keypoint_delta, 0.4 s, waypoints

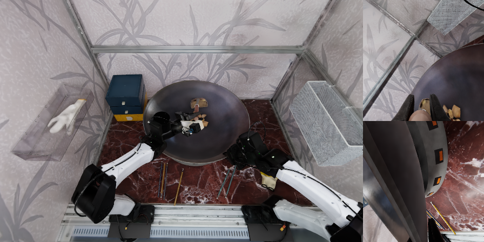R 200 717 341, -46 78 43, 36 61 -71, 6. L 70 562 448, 86 1 51, 31 78 -54, 19. Camera 881, -1 80 60, 100 1 0

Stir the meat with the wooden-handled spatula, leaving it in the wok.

R501500501501504494496497502 L499520513498479504511508482
